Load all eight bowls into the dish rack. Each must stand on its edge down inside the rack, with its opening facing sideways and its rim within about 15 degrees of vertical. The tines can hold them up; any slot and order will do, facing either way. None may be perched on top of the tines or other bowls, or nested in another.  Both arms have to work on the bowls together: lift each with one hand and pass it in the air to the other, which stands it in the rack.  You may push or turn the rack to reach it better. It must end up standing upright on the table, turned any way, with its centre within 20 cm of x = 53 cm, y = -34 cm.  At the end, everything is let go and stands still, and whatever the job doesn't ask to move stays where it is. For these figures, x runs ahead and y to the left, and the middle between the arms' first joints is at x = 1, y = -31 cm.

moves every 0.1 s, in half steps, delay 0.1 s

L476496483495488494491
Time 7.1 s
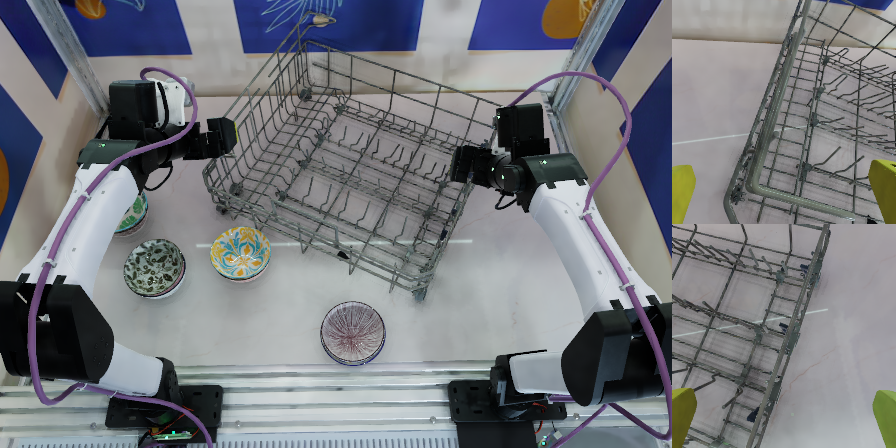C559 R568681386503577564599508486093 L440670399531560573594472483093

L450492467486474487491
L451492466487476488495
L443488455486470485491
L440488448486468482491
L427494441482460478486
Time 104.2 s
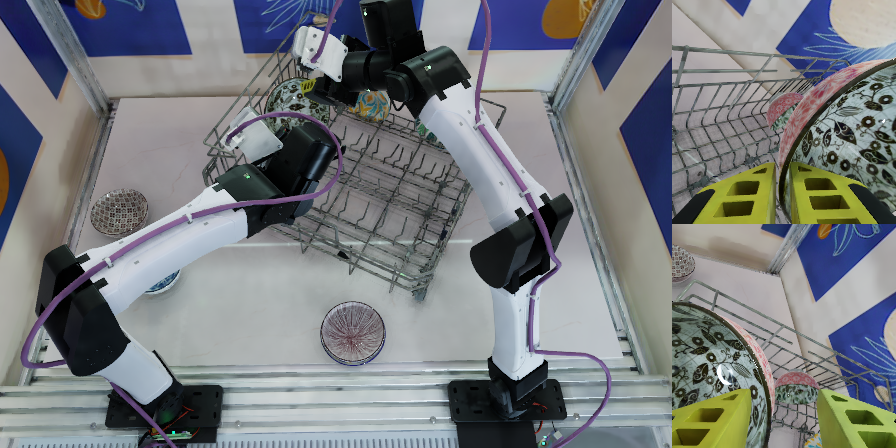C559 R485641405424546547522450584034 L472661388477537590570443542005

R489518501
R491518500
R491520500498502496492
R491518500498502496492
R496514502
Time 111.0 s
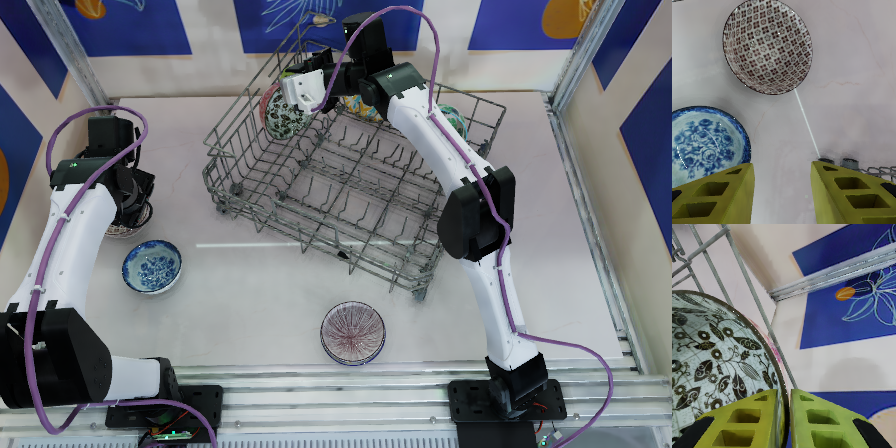C559 R472662421410534528482414547005 L403689370474588540529468590029

R490540507521476498496 L443566502486496473500
R490538507522476500496 L443564507491496473500
R491536505521478501496 L446558509494496476500
R495530503513482500496 L464544509496500479500
R495530503512486501496 L474540511500502482500
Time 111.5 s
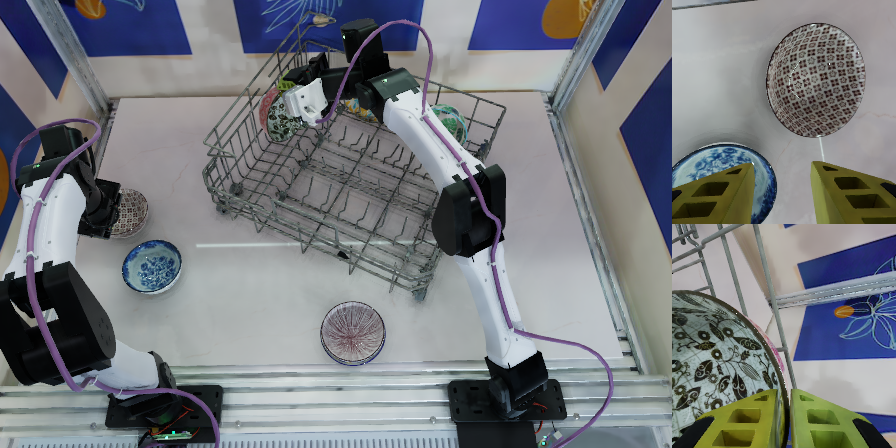C559 R470666423408531522477409534005 L389699368481593530515472595029

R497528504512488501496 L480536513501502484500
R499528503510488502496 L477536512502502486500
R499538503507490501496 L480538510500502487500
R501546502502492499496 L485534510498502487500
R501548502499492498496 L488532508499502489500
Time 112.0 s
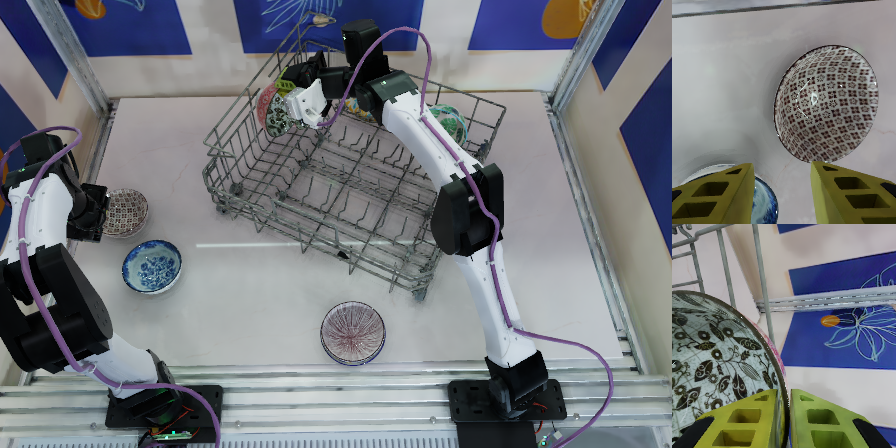C559 R468666424406527521478405523005 L383704369485594530510471595029

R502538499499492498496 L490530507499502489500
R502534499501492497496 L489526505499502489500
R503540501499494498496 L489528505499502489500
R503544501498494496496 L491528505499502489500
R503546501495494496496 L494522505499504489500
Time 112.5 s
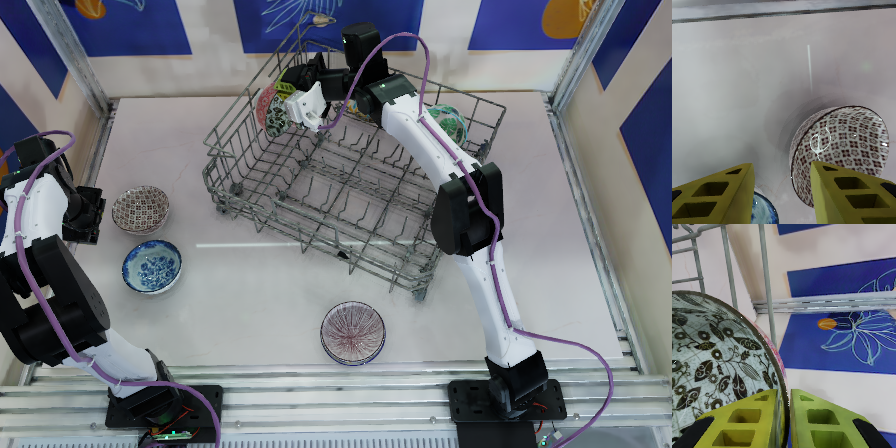C559 R468667424405525520479404519005 L380706369486595529508471596029

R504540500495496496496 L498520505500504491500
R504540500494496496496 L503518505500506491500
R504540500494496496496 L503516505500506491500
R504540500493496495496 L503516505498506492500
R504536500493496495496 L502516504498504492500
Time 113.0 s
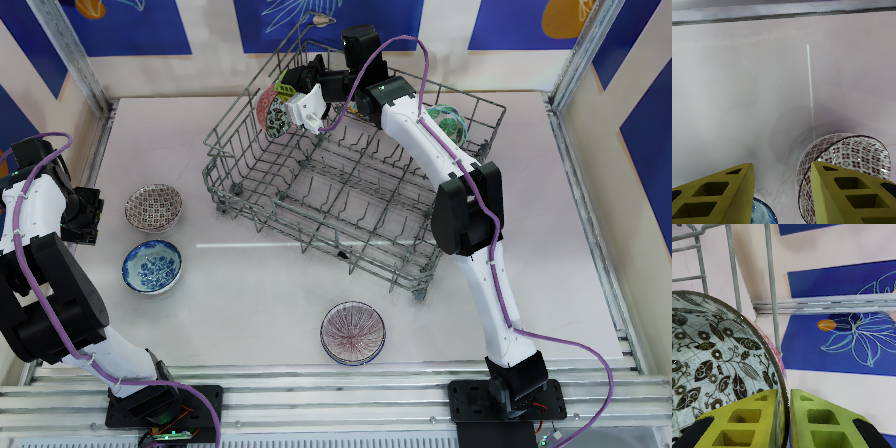C559 R468668424405525520479404518005 L379707370487595530507471595029

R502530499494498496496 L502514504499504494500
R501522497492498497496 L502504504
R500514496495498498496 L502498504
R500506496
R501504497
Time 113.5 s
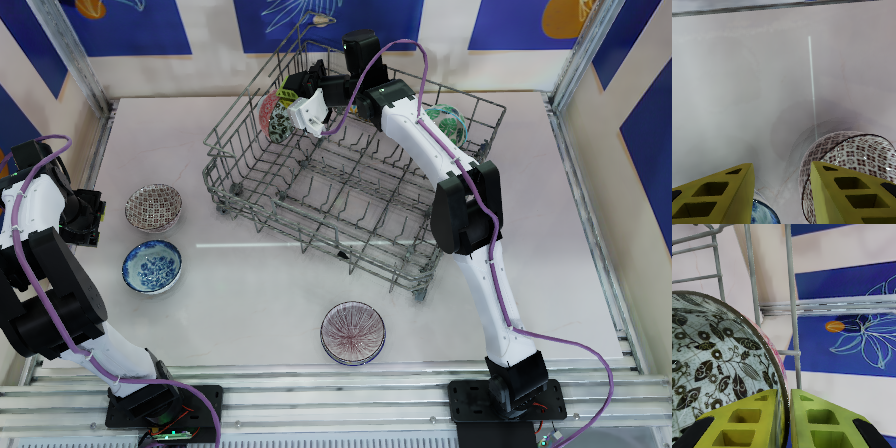C559 R468671424405526518477404519005 L380709370491595529508471595029

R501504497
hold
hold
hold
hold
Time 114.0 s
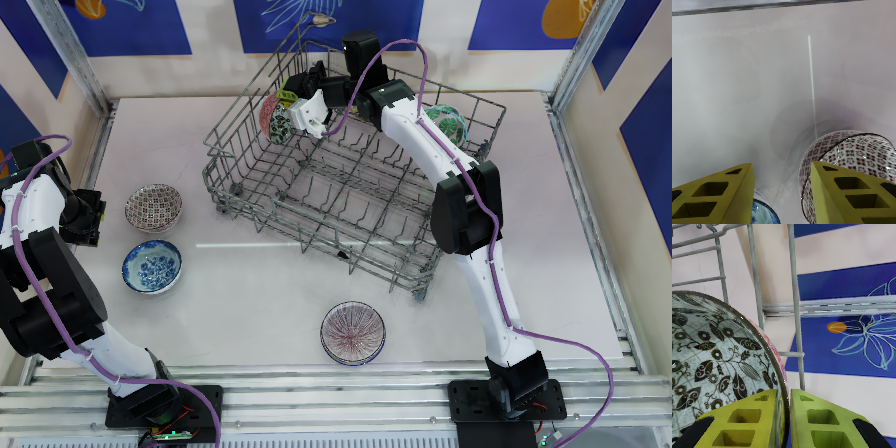C559 R468672424405526517477405520005 L380709370491595529508471595029

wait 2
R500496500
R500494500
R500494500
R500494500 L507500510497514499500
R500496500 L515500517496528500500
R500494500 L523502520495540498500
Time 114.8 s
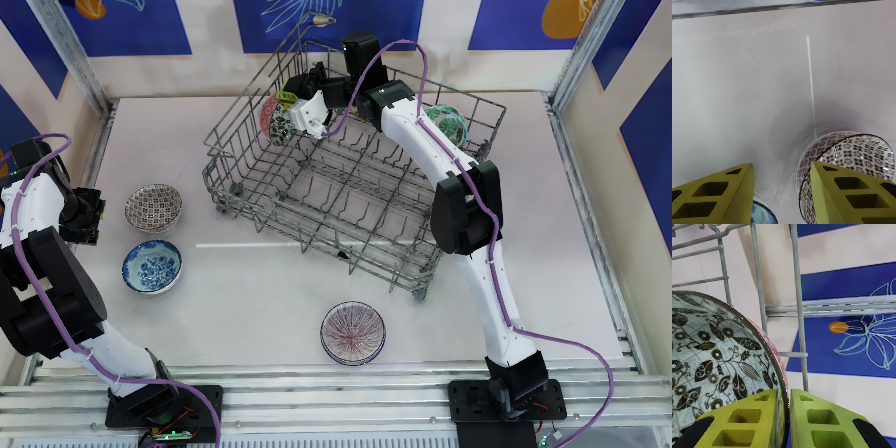C559 R468673424405527517477405520005 L379709371491595530510471595029

R500494500 L533506512492548497500
R500496500 L539508507491552496500
R500494500 L540508504490554494500
R500496500 L538508501492554493500
R500496500 L538508501493552495500
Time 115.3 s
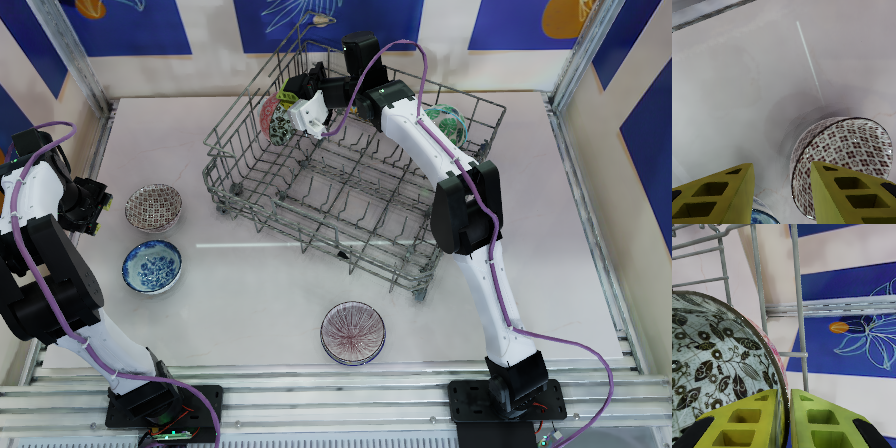C559 R469673424405527517477405520005 L381709376497595531535472589029

R500496500 L536508495495542494500
R500496500 L537506497495538494500
R500496500 L535506498495536494500
R500494500 L535506502495536494500
R500496500 L533508499495530494500
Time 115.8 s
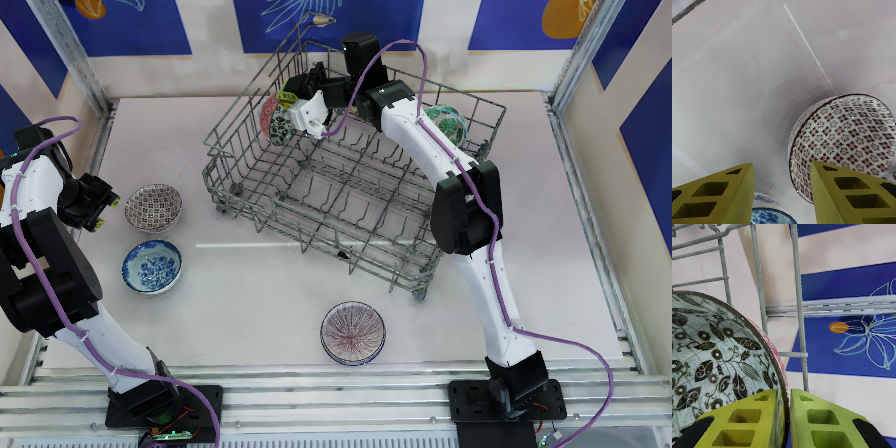C559 R469673424405527517477405520005 L383709379503595531554472579029

R500496500 L530508494494522492500
R500496500 L526506489494514492500
R500496500 L523504488494510492500
R500496500 L523504488495506494500
R500496500 L523506488494506492500
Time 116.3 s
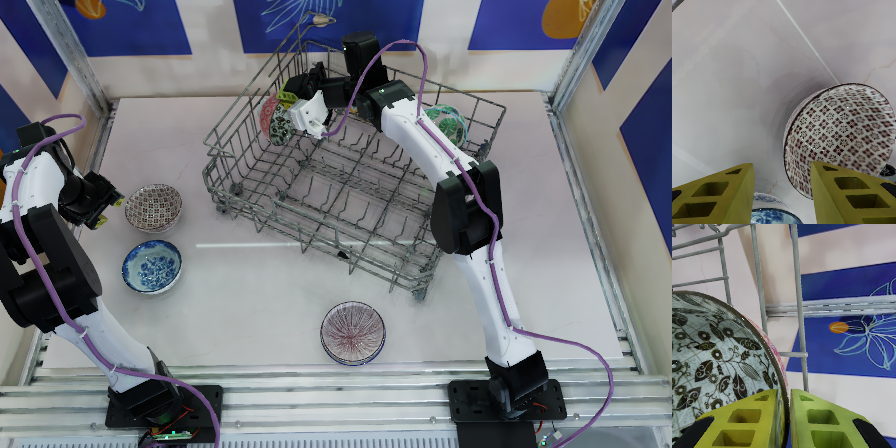C559 R469673424405527517477405520005 L385709380506595530561472574029

L519506488495504494500
R500496500 L513504491495502496500
R500496500 L508504494
R500496500 L504504495
R500496500 L501502497
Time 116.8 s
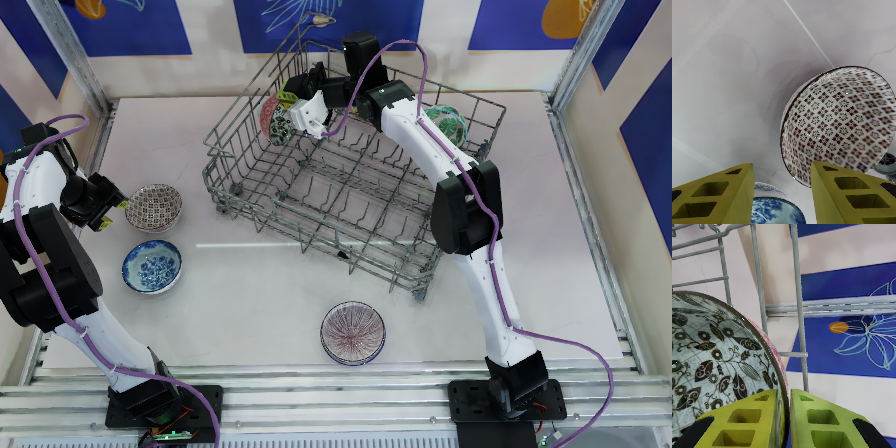C559 R469673424405527517477405520005 L387709378509596528562472573029

R500496500
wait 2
R490508498507498496496 L504518500
R482522496514496493496 L509534504
R477534498514496493496 L514550506
R476546506511498495496 L514556513
R471560508506498495496 L506554520
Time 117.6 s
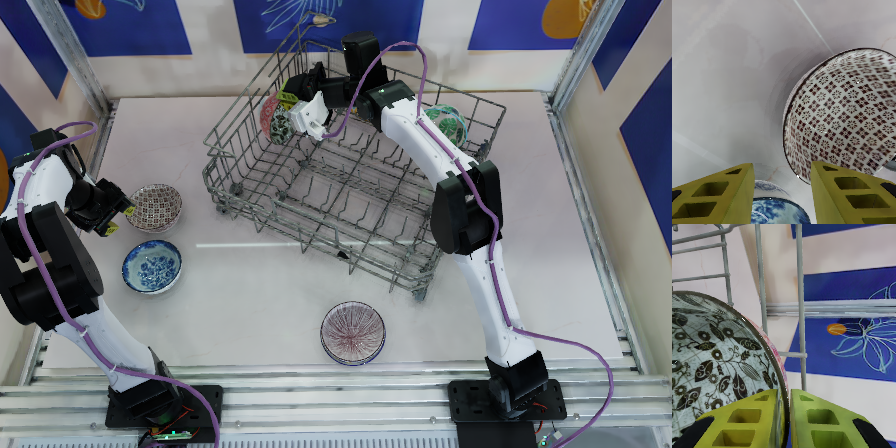C559 R468673424405527517476404516005 L390714377512596525563474573029

R466572513 L501550524506496504500
R463582516 L497540524508496503500
R464576518 L496532522506496504500
R468564516506502499496 L494520519506496504500
R469554514510502502496 L495514516506496504500
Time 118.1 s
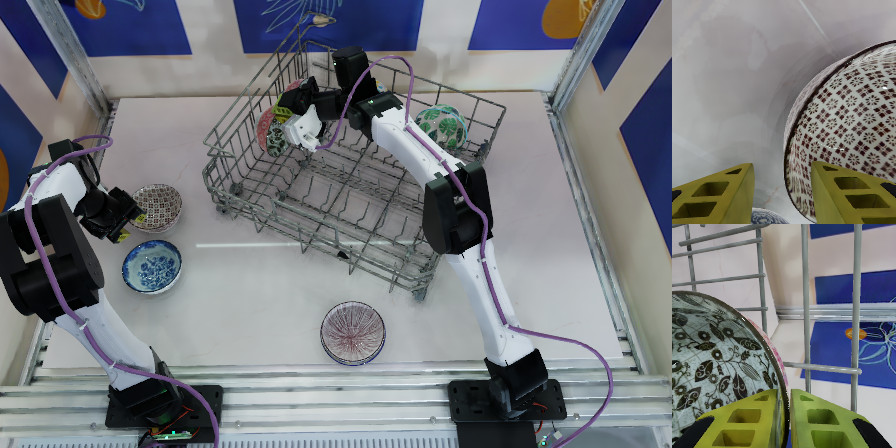C559 R465684425406530516473405517005 L392722379512596524563474573029

R472548512510502502496 L495510512506494504496
R474554511507500501496 L496510509504494503500
R479566508 L496508509504496503492
R483572506 L496506509504496503494
R484560504 L495506507504496503478
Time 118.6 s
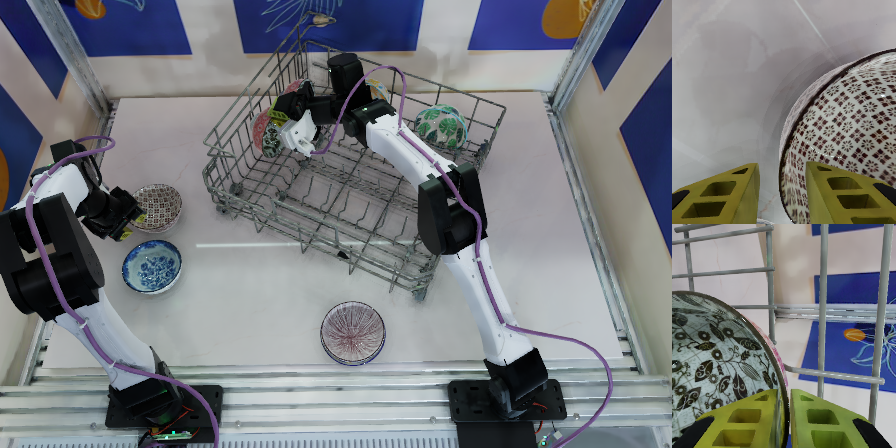C559 R462688426405528517474404513005 L392723380511596526563473573022

R487546502 L497506504501498502481
R487542500 L496502502501498502495
R487544500 L497502499
R487544500 L497504499
R487542500 L497502499
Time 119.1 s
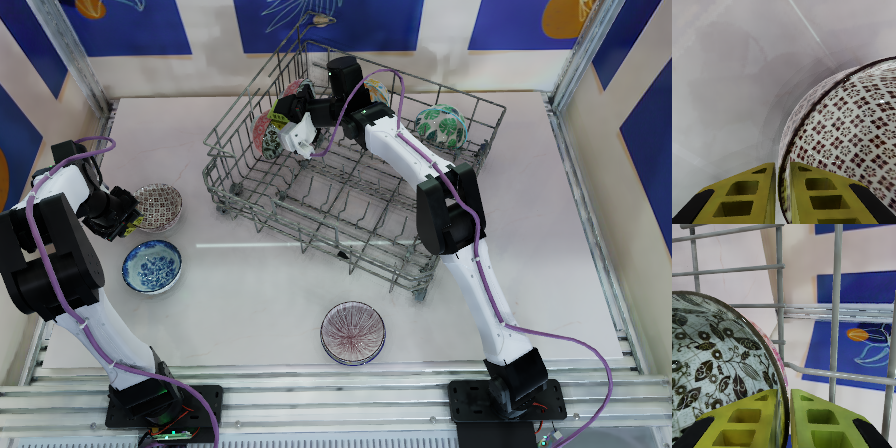C559 R462689427405527517475404513005 L392723381511595528562472573005

R488540499 L496502497
R493534499 L498502496
R493520499
R496506500
L498492496
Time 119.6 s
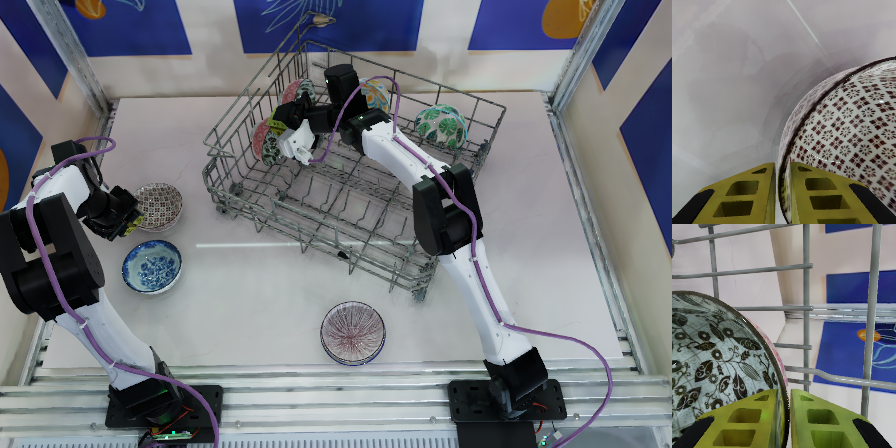C559 R461694427406529517473405514005 L392723381511595528562471573005

L498482496
L499472498
L498462496
L499456498
L497450499
L498446501
L497442504
L498438505
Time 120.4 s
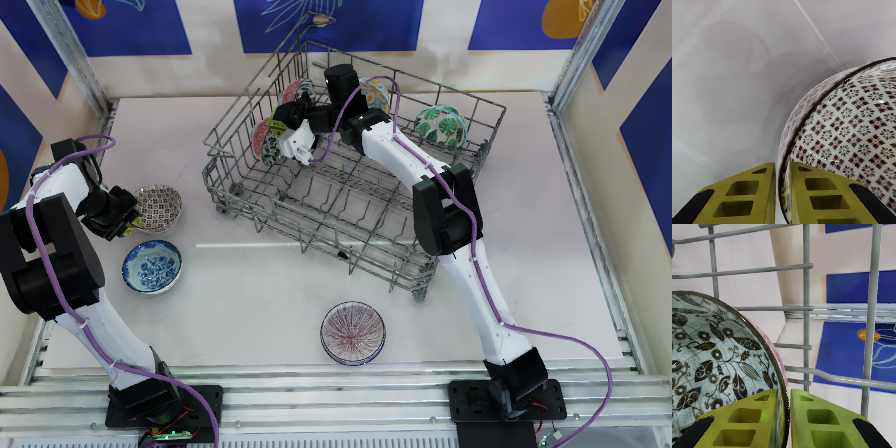C559 R461694427406529517473405514005 L391722380510596525562474574005

L498436510507502501496
L499438512509502500496
L500442513509502500496
L500444513509502500496
L498446514511502499496
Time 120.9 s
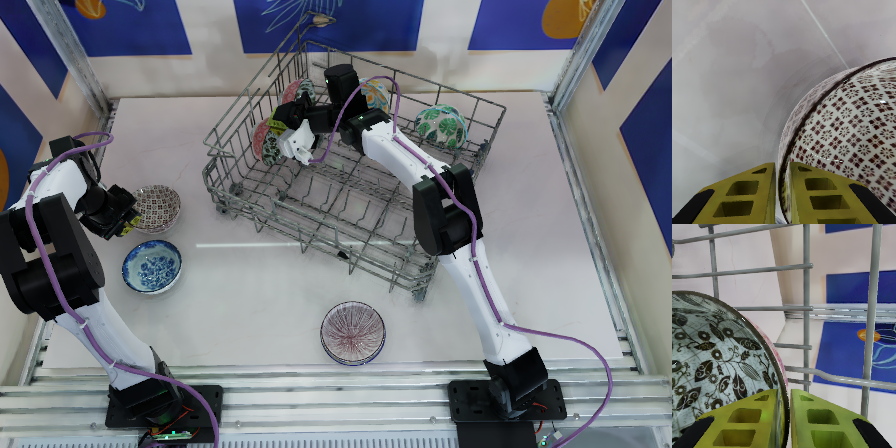C559 R461694427406529517473405514005 L391721379510597523562476575005

L498446514512502501496
L498448514512502501496
L500452513512502501496
L500460509509502500496
L503476505506502499496
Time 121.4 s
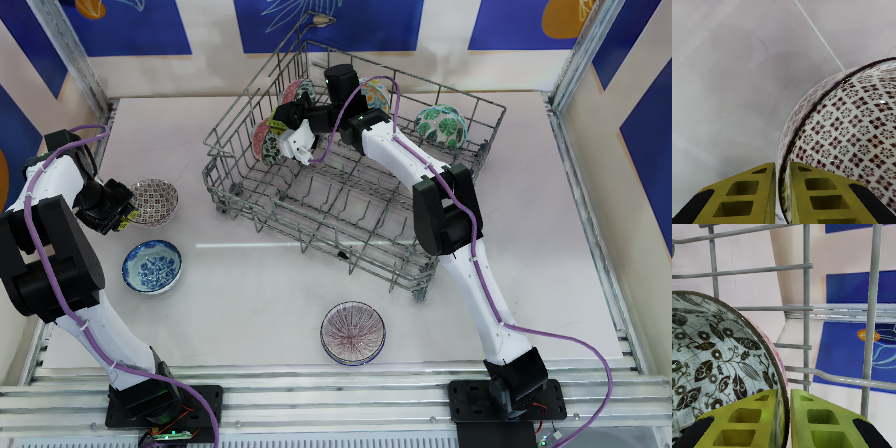C559 R461694427406529517473405514005 L391716380509596525562474574005

L505492502
L506502499
L504504500
L503504501
L502504499
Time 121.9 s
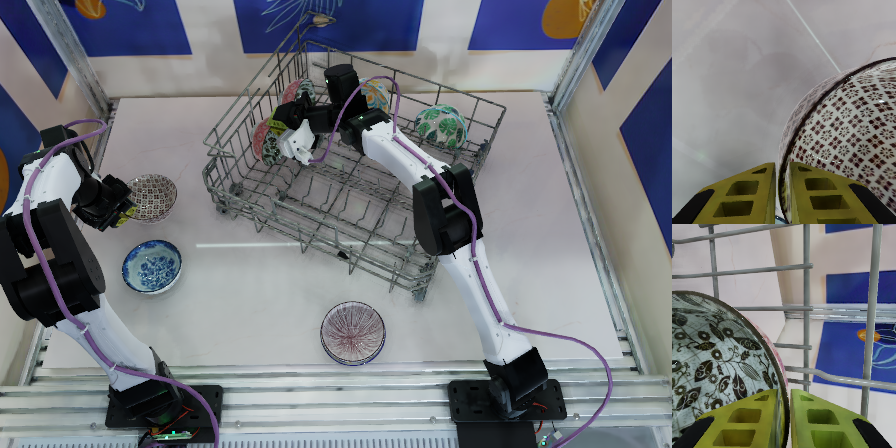C559 R461694427406529517473405514005 L391714380510596527562473573005

hold
hold
hold
hold
hold
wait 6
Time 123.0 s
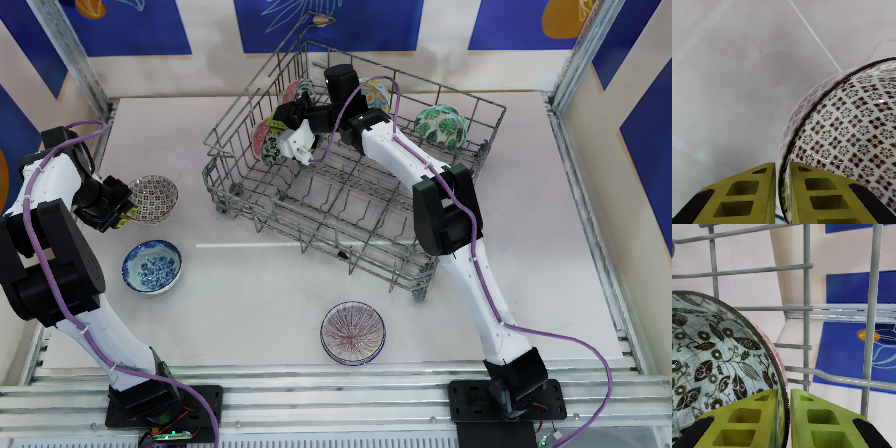C559 R461694427406529517473405514005 L392714380511596526563473573005

hold
R497500499500500500530 L499470503504500503496
R500500500501500502530 L500438504505500506496
R504502500498500501521 L500410504507502510496
R516504505493502499500 L497418504507500510496
R528510506489504496500 L503414501510502515496
R532510502489504496500 L506418490507502519496
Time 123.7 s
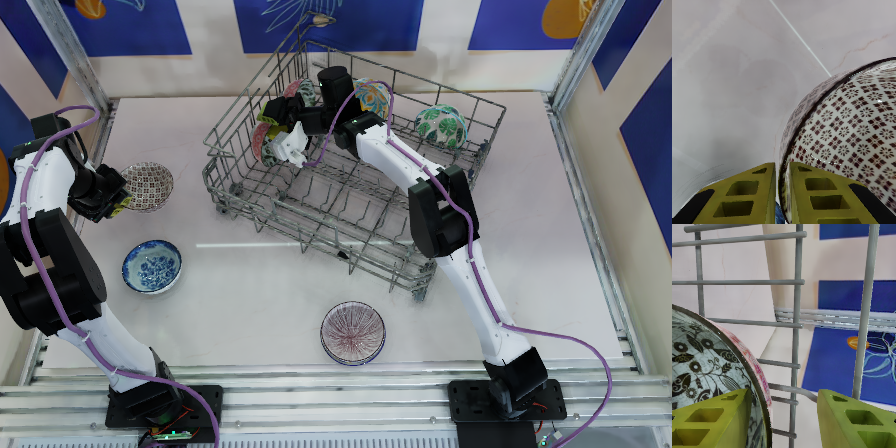C559 R457693425405526517475403508034 L392704382508594532564470571005

R538510499488504495500 L508408489507502523496
R536502500489504496500 L500422496508500521496
R552468492493504499500 L500418496512500523496
R570448483496504500500 L502418490513498525496
R587440473493504499500 L506408490515498530496
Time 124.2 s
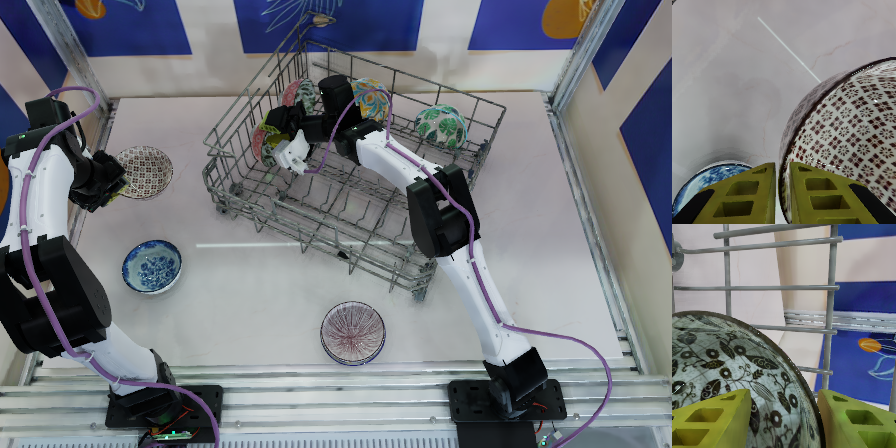C559 R458698424405528516474404510034 L395691380501592539569471566005

R598410468484514499500 L514386488525498537496
R601382460475524499500 L519370488533496539496
R578388467479522502500 L507400492525494532496
R570382466474530502500 L507406492529490530496
R571400459462536501500 L508408494532488531496
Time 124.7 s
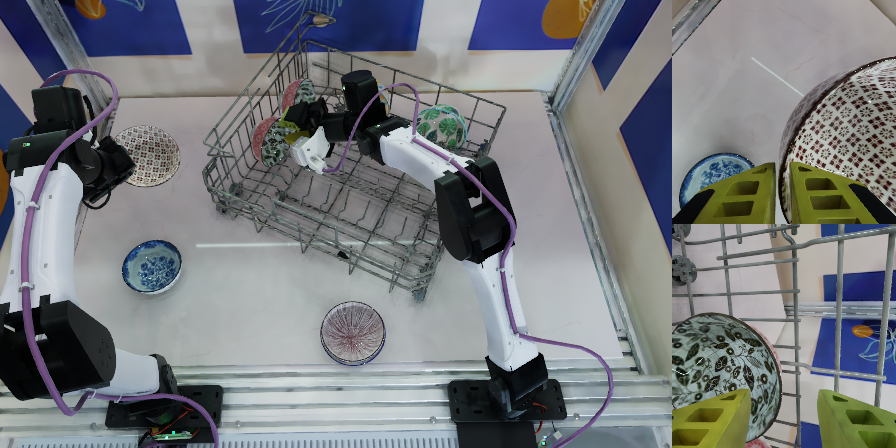C559 R470686417407529521474405517034 L403673377490584554578473557005

R579420448450544499500 L522398491541486533496
R581414443447548498500 L534388492549488531496
R577412440446550500500 L536396500556484526496
R574418433446550500500 L536404513560480521496
R568436434445548501500 L542420526560478512496
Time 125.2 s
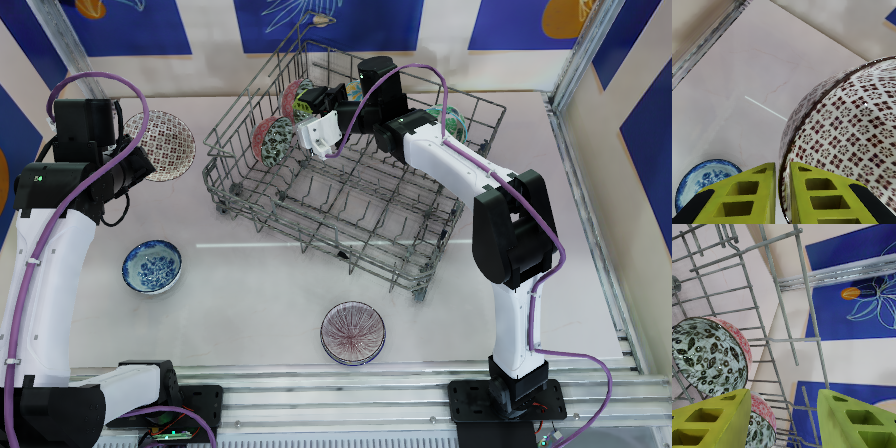C559 R479669410413533537482409538034 L415658372482568571585474547005

R567452437446548500500 L546424533561476505496
R563470448451542500500 L532428537558476500496
R560478451453540499500 L535436538557474493496
R558476450455538500500 L542442535555476490496
R558468446457538499500 L556446535555478485496
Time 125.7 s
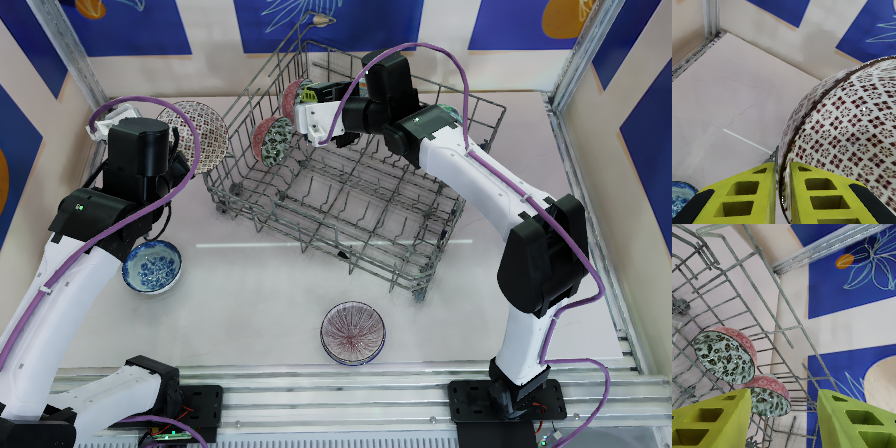C559 R484659402421539547494418557034 L430655373481551584587469538005

R552464453467530501500 L533444530546478485496
R551448454472532503500 L530450528546476484496
R551436454473534505500 L539460527543476483496
R550428448471538506500 L557478525542478481496
R549436455479532506500 L543476523534480483496
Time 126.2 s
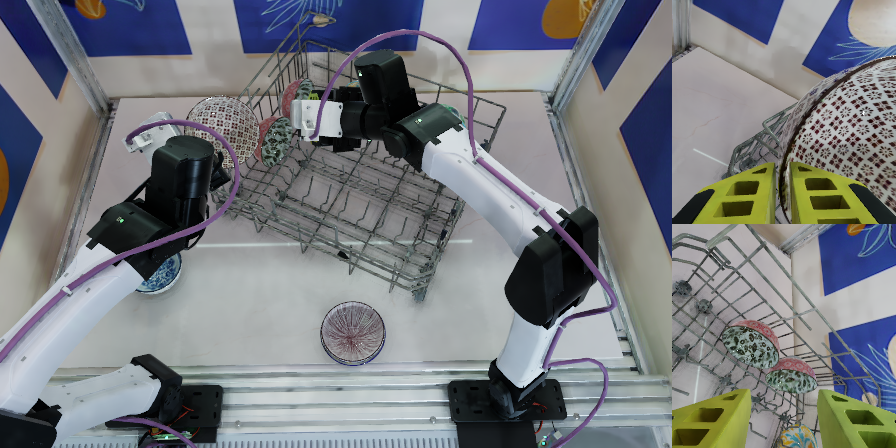C559 R486656396429548552503428570034 L443654375485538591586460531005

R551438454476534506500 L539482523533478481496
R551444454475536504500 L543486518532478479496
R545442452473538505500 L553496516532480479496
R544454458478532505500 L544494516527482482496
R539472467477530503500 L530492514525480483496
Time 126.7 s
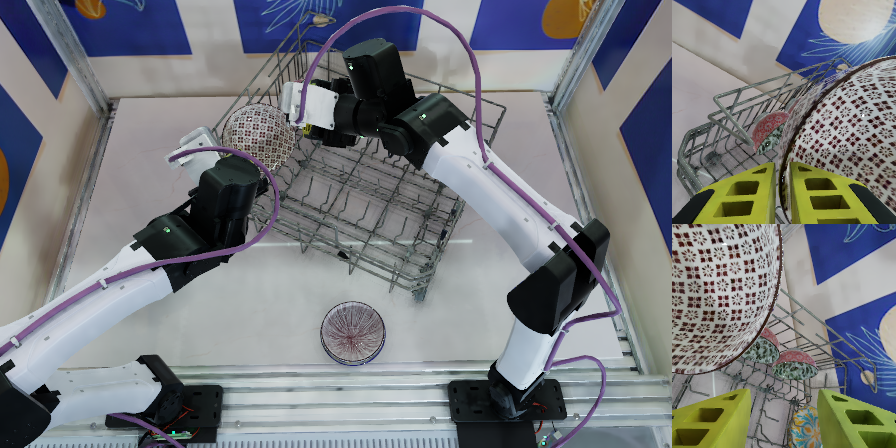C559 R486646390435550558516435574034 L457659375489530595585454525005

R537486475478530500500 L519486511525478483496
R529486478480528501500 L520490508523480484496
R523496484479524499500 L518494509520480486496
R524510490480522497500 L512494510518480486496
R528516493480522497500 L507490510518480486496
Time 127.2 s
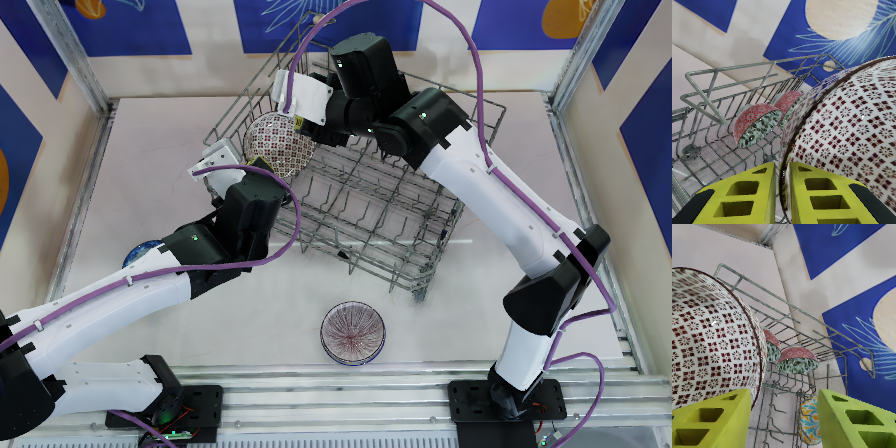C559 R484640386439551561525439575034 L464661375490526596583450522005

R529512492482520496500 L505490509518482486496
R529504492485518497500 L505492509516482487496
R528500493486516498500 L506494508514482488496
R529504490486516498500 L506494508514482488496
R529506490487514497500 L501492506512482489496
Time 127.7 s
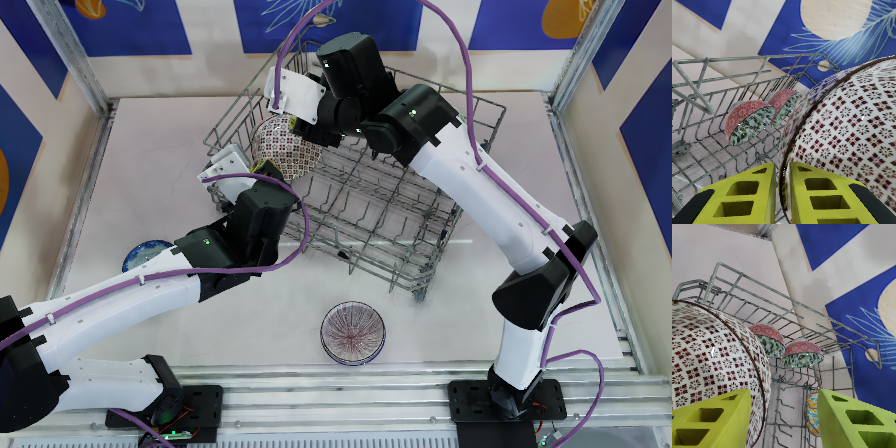C559 R483640386443553563529442576034 L467663375491524597582447521005

R531508491487512497500 L495488507513482491496
R532506493489512496500 L491486509513482491496
R533504494489512496500 L489488510512482492496
R533504494490510498500 L489488510512482492496
R531504495490510498500 L489488510512482492496
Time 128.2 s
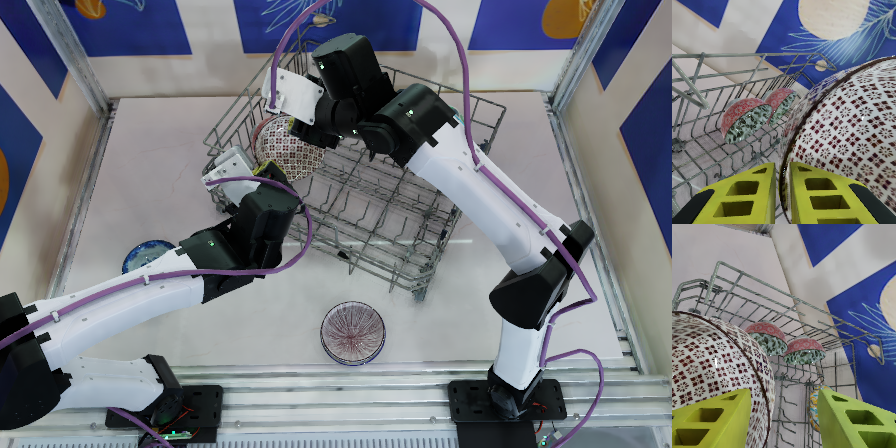C559 R483641386445555563531443576034 L468663375491523597581446521005

R529504494492508497500 L490488507510484493496
R524500494495506498500 L490488503509488495496
R518494495 L491488500505492497496
R514488497 L494492501504494498496
R513484498
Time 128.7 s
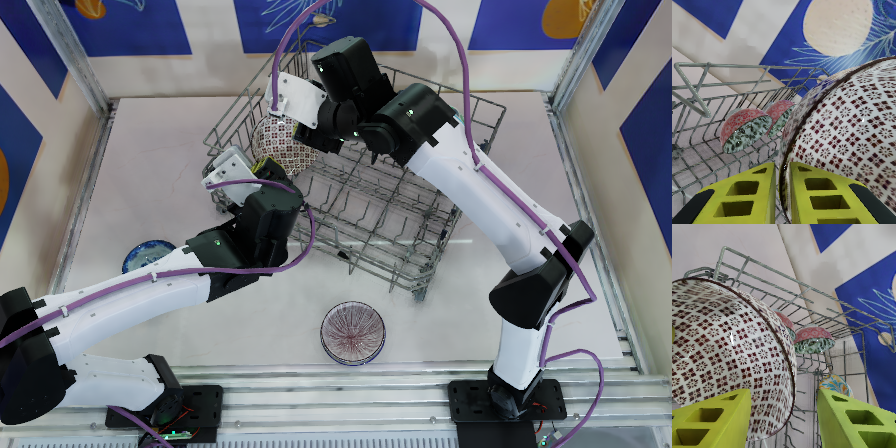C559 R485643385448559562532446578034 L467662376485519597578442523005

R511482499
R507484496
R504488498
R499496498
hold
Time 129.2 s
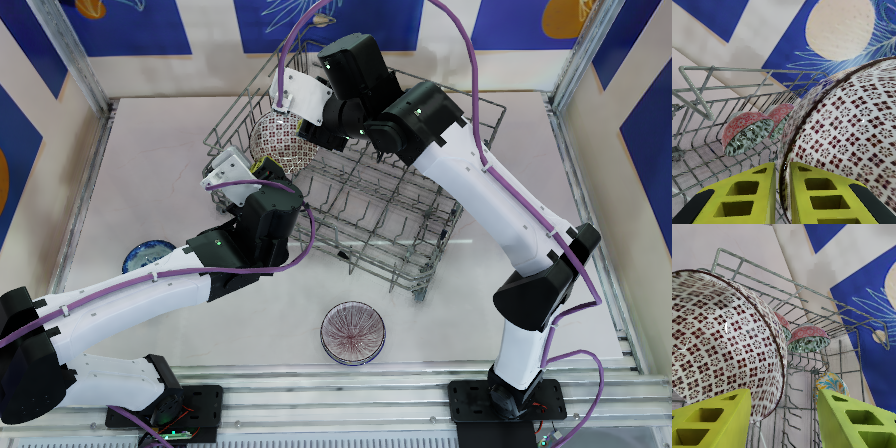C559 R487641384448558563533446577034 L467662376483518597578442524005

R496502502
R496504502
R496502502
R496502502
R496502502
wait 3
R487510509502500499500
R480514513504502498500
R473518518505502497500
R469522523505502497500
R470526520
R469530518
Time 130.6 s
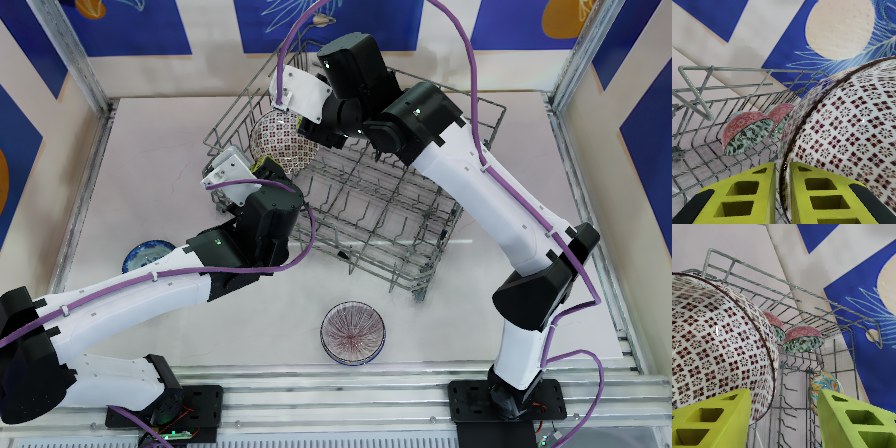C559 R486641386449556565535444575034 L467662376484519597578442524005

R472528519
R470530520
R468534521
R471534522
R475528517
